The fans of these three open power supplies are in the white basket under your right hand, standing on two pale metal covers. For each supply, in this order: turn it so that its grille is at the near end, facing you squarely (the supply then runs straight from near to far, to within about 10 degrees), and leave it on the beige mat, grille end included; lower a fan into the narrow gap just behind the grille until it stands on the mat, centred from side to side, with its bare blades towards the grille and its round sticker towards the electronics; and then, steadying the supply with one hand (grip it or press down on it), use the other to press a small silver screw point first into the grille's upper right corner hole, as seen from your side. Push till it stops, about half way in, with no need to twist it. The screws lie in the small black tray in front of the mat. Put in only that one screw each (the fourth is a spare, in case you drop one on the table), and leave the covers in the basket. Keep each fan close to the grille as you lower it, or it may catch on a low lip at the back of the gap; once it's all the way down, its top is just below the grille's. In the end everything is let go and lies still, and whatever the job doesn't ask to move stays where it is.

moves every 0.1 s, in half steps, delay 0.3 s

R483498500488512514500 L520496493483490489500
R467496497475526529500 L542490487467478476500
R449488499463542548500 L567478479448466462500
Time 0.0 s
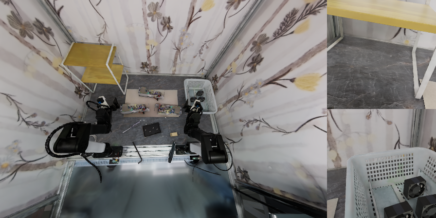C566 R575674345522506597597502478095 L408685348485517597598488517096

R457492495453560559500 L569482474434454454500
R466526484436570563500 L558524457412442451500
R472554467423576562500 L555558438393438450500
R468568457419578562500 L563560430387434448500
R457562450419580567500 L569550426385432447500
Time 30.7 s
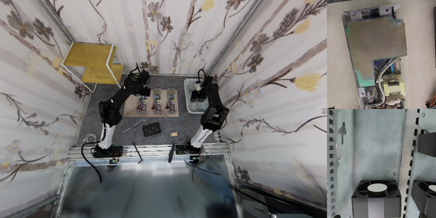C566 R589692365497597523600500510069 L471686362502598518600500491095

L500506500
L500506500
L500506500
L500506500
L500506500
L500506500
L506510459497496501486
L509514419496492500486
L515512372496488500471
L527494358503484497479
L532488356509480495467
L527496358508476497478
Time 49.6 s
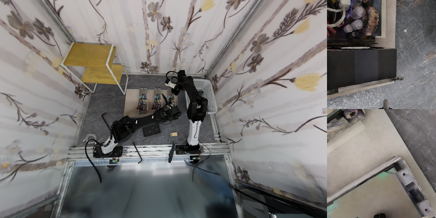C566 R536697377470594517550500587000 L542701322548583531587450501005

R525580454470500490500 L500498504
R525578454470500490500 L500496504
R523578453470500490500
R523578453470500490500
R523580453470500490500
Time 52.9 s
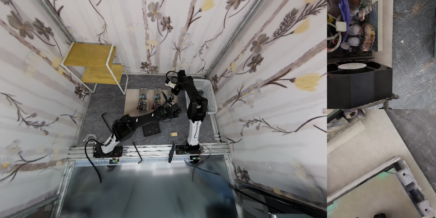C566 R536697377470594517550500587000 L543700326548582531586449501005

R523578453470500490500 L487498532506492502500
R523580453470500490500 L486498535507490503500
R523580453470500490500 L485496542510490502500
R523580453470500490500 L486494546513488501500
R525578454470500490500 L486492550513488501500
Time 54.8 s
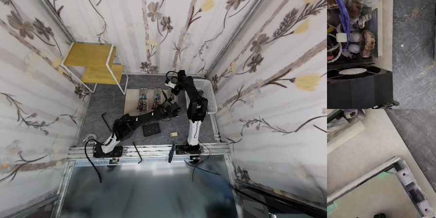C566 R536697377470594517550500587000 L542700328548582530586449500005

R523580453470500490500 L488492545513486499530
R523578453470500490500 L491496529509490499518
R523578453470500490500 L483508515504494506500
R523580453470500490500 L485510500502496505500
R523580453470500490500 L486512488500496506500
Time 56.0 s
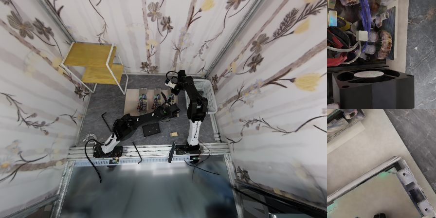C566 R536697378470594517550500587000 L540704327545583533587451502033

R524580451470500490500 L501470455494504498500
R524580451470500490500 L503472456494506498500
R524580451470500490500 L503472454494506498500
R524578451470500490500 L503474460496506499500
R524580451470500490500 L505480467496504499500
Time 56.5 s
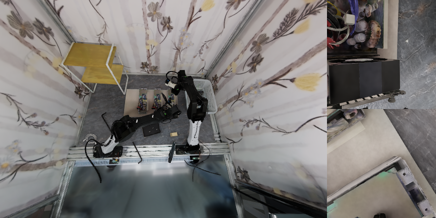C566 R536697378470594517550500587000 L541701325546582534587450502033

R524580451470500490500 L503494482
R524580451470500490500 L499508493
R524580451470500490500 L496512500
R524580451470500490500 L497510501
R523578453470500490500 L499510502
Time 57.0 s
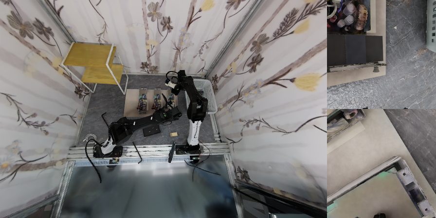C566 R536697378470594517550500587000 L542696320548582532586449500033

R524580451470500490500 L499508502
R524580451470500490500 L499508502
R524580451470500490500 L502508501
R523580453470500490500 L502506501
R524580451470500490500 L502504501
R524580451470500490500 L501504503
R524580451470500490500 L502504501
R524578451470500490500 L502504501
R523578453470500490500 L502504501
R524578451470500490500 L501504503
R524580451470500490500 L501504503
R524580451470500490500 L502504501
R524580451470500490500 L482506508500500500491
R524580451470500490500 L459510516500500500491
R524580451470500490500 L439512523500500500485
R524580451470500488500 L433490533503500497490
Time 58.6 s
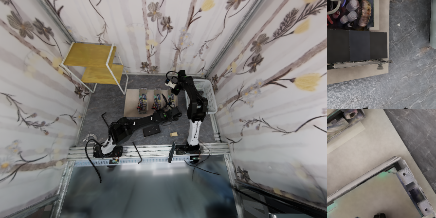C566 R536697378470594517550500587000 L542697319548582531586449501031

R524580451470500488500 L440456541507502488487
R523578453470500490500 L452440539510504485492
R524578451470500490500 L472442527510506487500
R523578453470498490500 L482456529509506489494
R524580451470500490500 L485468531506506490494
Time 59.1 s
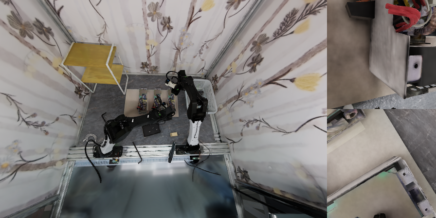C566 R536697378470594517550500587000 L527706323543585529589454504007

R523580453470498490500 L484474524505504493500
R523578453470498490500 L490472530505502493500
R523578453470500490500 L501470530507502494500
R523578453470500488500 L505472530507504494500
R523578453470500488500 L511472530505504493500
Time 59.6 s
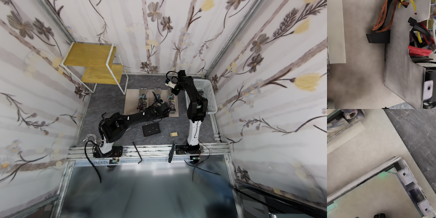C566 R536697378470594517550500587000 L523705328545584530588452503000

R523578453470500490500 L516476530505504493500
R523578453470500490500 L514484525504502495500
R523578453470500490500 L511494515
R524578451470500490500 L511494511
R523578453470500490500 L514490512
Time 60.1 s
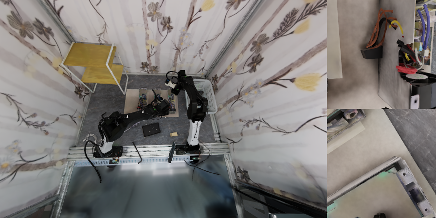C566 R536697378470594517550500587000 L525702331547583531586450502000

R523580453470500490500 L517488511
R524580451470500490500 L514488508
R523578453470500490500 L509490506
R524580451470500490500 L505492504
R524578451470500488500 L505492504
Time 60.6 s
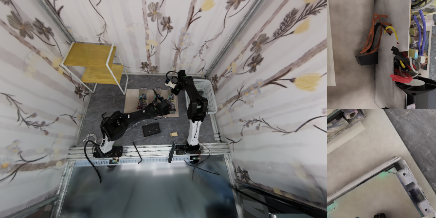C566 R536697378470594517550500587000 L526703333548582531586449502000

R524578451470500488500 L505492504
R523578453470500490500 L506492502
R523578453470500490500 L506492502
R523578453470500490500 L506492502
R523578453470500490500 L503494503
R523578453470500490500 L503494503
R524578451470500490500 L503494503
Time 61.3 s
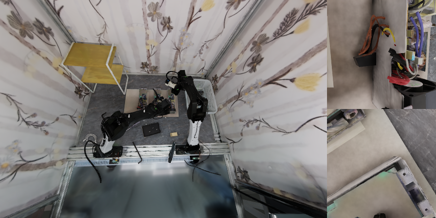C566 R536697378470594517550500587000 L526703333547583531587450502000

R524580451470500490500 L504494501
R523578453470500490500 L504494501
R524580451470500490500 L504494501
R524580451470500490500 L503494503
R524580451470500488500 L503494503
R524580451470500488500 L504494501
R524578451470500490500 L504496501
R524578451470500490500 L504496501
R523578453470500490500 L504496501
R524580451470500490500 L504496501
R523578453470500490500 L504496501
R524580451470500490500 L503496503
R524580451470500490500 L504496501
R524580451470500490500 L504496501
R524580451470500490500 L504496501
R524580451470500488500 L503496503
R523580453470500488500 L503496503
R524580451470500490500 L504496501
R523578453470500490500 L508496501
R523578453470500490500 L510496502
R524580451470500490500 L509496504
R523578453470500490500 L507496505
R523578453470498490500 L507498505
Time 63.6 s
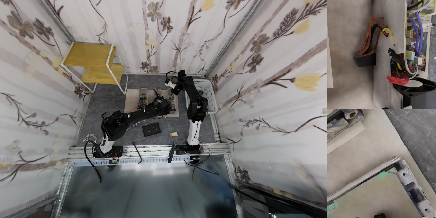C566 R536697378470594517550500587000 L526703333547583531587450501000

R524580451470500490500 L507498505
R523578453470500488500 L507498505
R523578453470500488500 L506498502
R522578451470500490500 L504500501
R524578451470500490500
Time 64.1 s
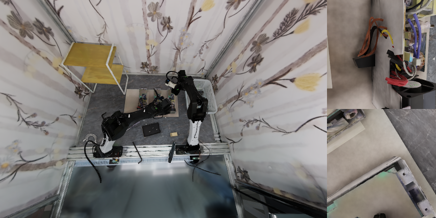C566 R536697378470594517550500587000 L527702333547583531587450501000

R524580451470500490500
R522580451470500490500
R522578451470500490500
R522578451470500488500
R522580451470500488500
R524578451470500490500
R524578451470500490500
R524578451470500490500
R522578451470498490500
R522578451470500490500
R522578451470498488500 L485498494
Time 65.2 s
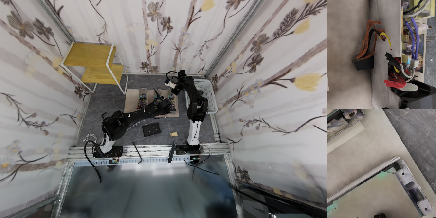C566 R536697378470594517550500587000 L527702334548582532586450501000

R522580451470498488500 L470494488
R524580451470500490500 L476484462
R524578451470500490500 L483472435
R524578451470500490500 L509468430495500507500
R522578451470500490500 L530472432494502509500
R522578451470500490500 L541480441494502509500
R521578453470500490500 L531488454493504506500
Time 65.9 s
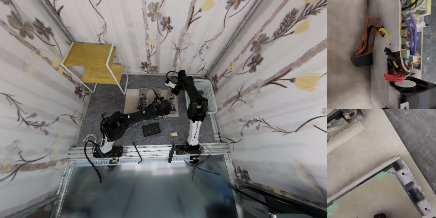C566 R537697378470594517550500587000 L528701331549580534585447501000

R522578451470500488500 L515512463491502511500
R522578451470500488500 L489542474487498521500
R522578451470500488500 L483550482488496525500
R524578451468500487500 L479548478488496525500
R524578451468500487500 L475542477490496526500
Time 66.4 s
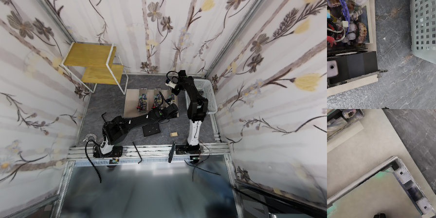C566 R537697378469594517550500587000 L542692324557575534580440496000

R524578451470500488500 L471542475490496526500
R523578453470500488500 L472542478490496526500
R523578453470500488500 L469544481490496526500
R524578451470500488500 L469546481491496529500
R524578451470500488500 L462546482491496529500
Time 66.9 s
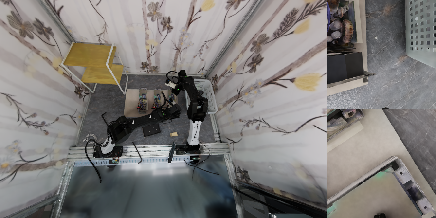C566 R537697378469594517550500587000 L546692323558574534580440497000

R524578451470500488500 L457546483491496529500
R524578451470500488500 L453546483491496529500
R524578451470500488500 L451544487491496527500
R524578451468500487500 L452544485491498527500
R524578451470500488500 L454544486491498527500
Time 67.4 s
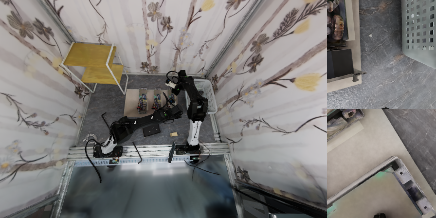C566 R537697378469594517550500587000 L548692323557575534580440498000

R524578451470500488500 L454542486492498525500
R523578453470500488500 L460538486493498523500
R524578451470500488500 L466532488494500519500
R524578451470500488500 L472526489494500515500
R524578451470500488500 L480520490496500511500
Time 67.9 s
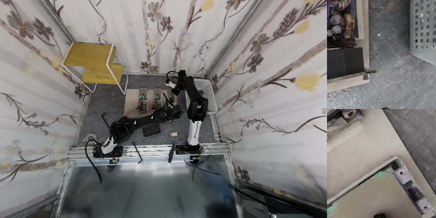C566 R537697378469594517550500587000 L546694322553578533583444500000

R524578451468500487500 L488514493497502507500
R524578451470500488500 L493506495
R524578451470500488500
R523578453470500488500
R524580451468500487500
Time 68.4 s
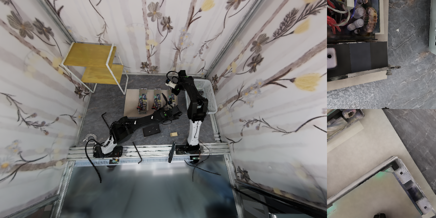C566 R537697378469594517550500587000 L542698321547582531586450501000

R524578451470500488500 L504496501
R524578451470500488500 L504496501
R523578453470500488500 L504496501
R524580451468500487500 L504496501
R524578451468500487500 L504496501
R524578451470500488500 L504496501
R525578454470500488500 L504496501
R523578453470500488500 L504496501
R524578451470500488500 L504496501
R518554466479500494500 L464494488
R510528480488498497500 L424492476
R507488488494498500500 L376486459
R501446496499498502500 L366450459504500491500
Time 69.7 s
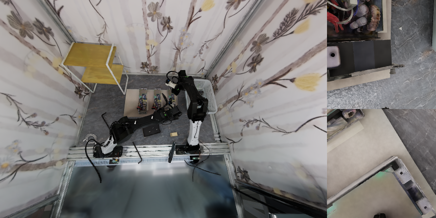C566 R537697378469594517550500587000 L542699320547583531587450501000

R504440458494522498518 L394432479509498482500
R505442422491546496518 L424436491509498482500
R510468374481570493534 L465458501508498486500
R506468367487584490521 L486480503506500491500
R509472376492594488532 L496486505504500495500
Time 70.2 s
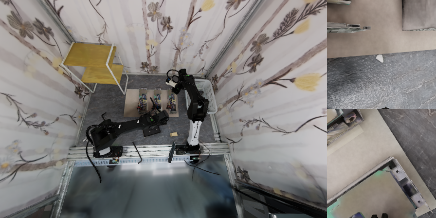C566 R537694373472595516556503583017 L516698310545584529588453501000

R513484382493600486521 L497486507502498494500
R517492388493602486530 L495486507
R519498389493602486519 L495486507
R520494409494588489520 L496486505
R518492428497574490510 L499486504
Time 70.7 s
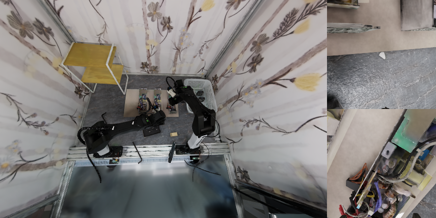C566 R536693344488598513589505546066 L515697310547583530587451500000

R518488460500552494506 L499490502
R519490475500532494500
R516490487500518496500
R515488491500510496500
R513490490500506496500
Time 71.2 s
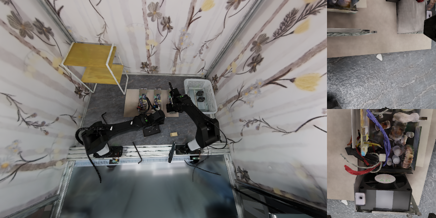C566 R537694331498599513600501508086 L514695310548582531586449500000

R513490490
R510488491
R507490492
R504496495
hold
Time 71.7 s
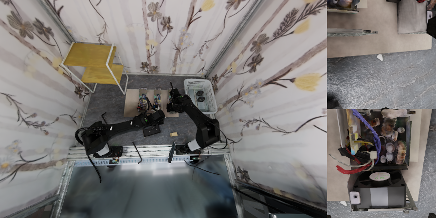C566 R538693331499599513600500504086 L514695310548582531586449500000

hold
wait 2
R499516502
R499530504
R498538506
R495538513
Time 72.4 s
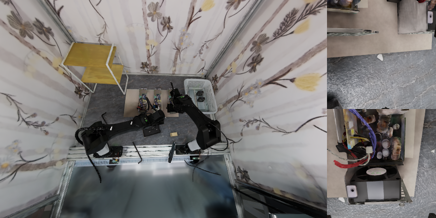C566 R539693330500599513600499503086 L514695310548582531586449501000

R494534515
R494532515
R495530513
R495530513
R494530510
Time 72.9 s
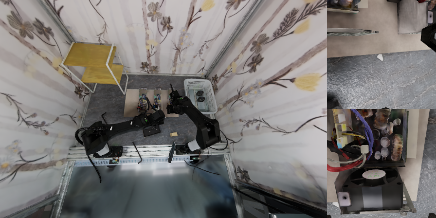C566 R539698329501599512600499503086 L514695310548582531586449501000

R494526510500498500489
R492518510500498500489
R489514511500498500482
R488512508502498501488
R490510509502500501493
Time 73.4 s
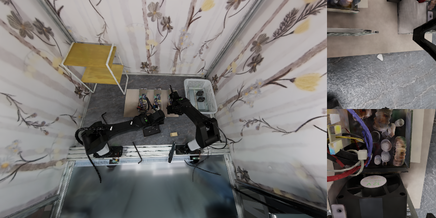C566 R539701329501599512600499503076 L514695310548582531586449501000

R490510509
R490510509
R490510509
R490510509502500501506
R490510509
R490510509
R490510509
R490510509
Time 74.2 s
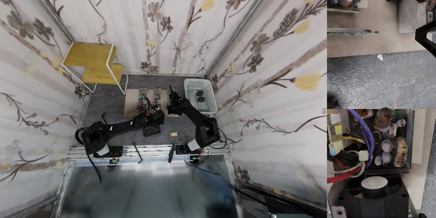C566 R539701329501599512600498504068 L514695310548582531586449501000

R490510509
R490510509
R490510509
R485510509
R479510509
R479510509
R481510510
R481512510
R482512508498500506500
R482512508498500506500
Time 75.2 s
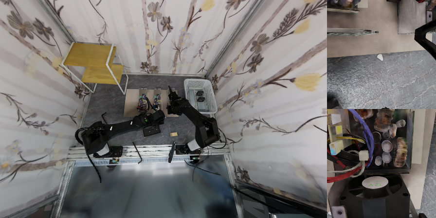C566 R538701329503599513600496504068 L514695310548582531586449501000

R481512510498500506500
R481512510500500506500
R482512508500500506500
R477512508500500506500
R473512508500500506500
R473512508500500506500
R475512509500500506500
R477512510499498508500
R477512510499498508500
R477512510499498508500
R477512510499498508500
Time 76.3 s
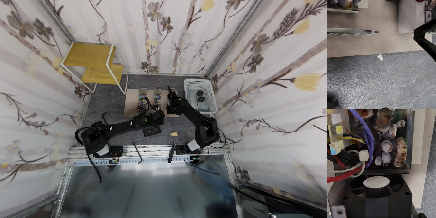C566 R538701329504599514600495503068 L514696310548582531586449501000

R477512510499498508500
R477512510499498508500
R473512508499498508500
R470512510499498508500
R470512510499498508500
R470512510499498508500
R472512510499498508500
R472512510499498508500
R473512508499498508500
R475512509499496508500
R475512509499496508500
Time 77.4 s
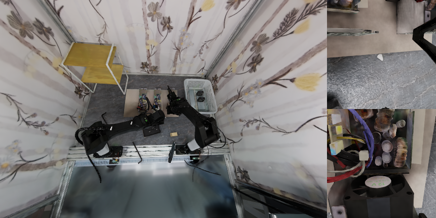C566 R537701329505599514600495503068 L514696310548582531586449501000

R475514509498496510500
R486516498494498504500
R498518488490498498500
R509520478485500494500
R520524467480500490500
R518524466480500490500
R516524470480500490500
R515516478486500492528
R512508486490500494528
R511504489491500494518
R507496494
R507472494
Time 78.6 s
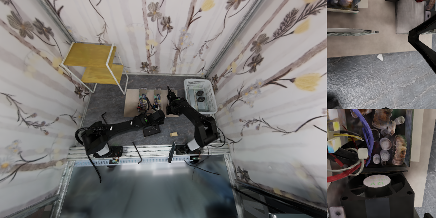C566 R538702328507599510600493503094 L514696310548582531586449501000

R506446496
R505422509500494500496
R505410519502488501500
R506430561508460507474
R504452597511434511477
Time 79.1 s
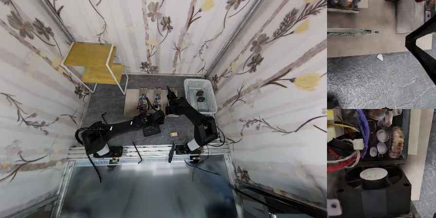C566 R538698328508599509600492503094 L514696310548582531586449501000

R504478629513414516464
R495496645512402518476
R486498652517392522464
R481490654521388523476
R479484643523392524472
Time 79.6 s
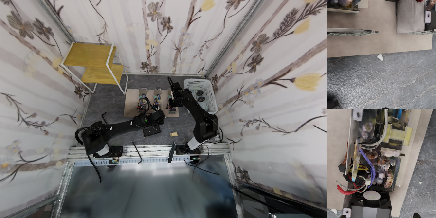C566 R539690346498599516594497533046 L514696310548582531586449501000

R478486625521398523484
R482502577512420518486 L541504506
R487516538505440515495 L582508511
R490530503498462510500 L633512519
R493534495498476510500 L660512519
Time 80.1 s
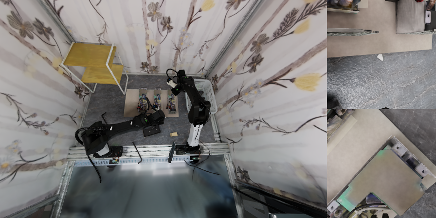C566 R538691377477595521562498578000 L514696311548582531586449501000

R499532493497486507500 L639508519
R504536491493492506500 L605508523
R509540484488496502500 L554506532
R513550479483498500500 L528506542
R516566470477498497500 L509508547
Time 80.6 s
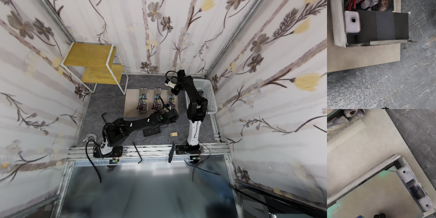C566 R536697377472595516550500587000 L541699315550582530586448499000

R522580461472498495500 L502508553
R522580461472498495500 L501506539
R522578461472498495500 L505504519
R522578461472498495500 L509500504
R522578461473498493500 L513498499
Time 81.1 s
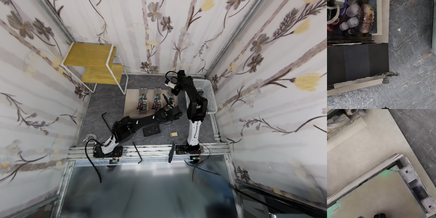C566 R536697377472595516550500587000 L544701324547582531586449503000

R522578461473498493500 L513496499
R522578461473498493500 L512498498
R520578461473498493500 L508500497
R522578461473500493500 L505502498
R520578461473498493500
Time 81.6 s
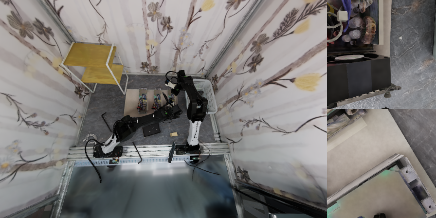C566 R536697377472595516550500587000 L544700324548582531586449502000

R520578461472498495500
R520578461472498495500
R520578461473498493500
R522578461473500493500 L499500504
R522578461473500493500 L499500508
R522578461473500493500 L500500511
R520578461472498495500 L500502511
R520578461472498495500 L497504512
R520578461473498493500 L494504515
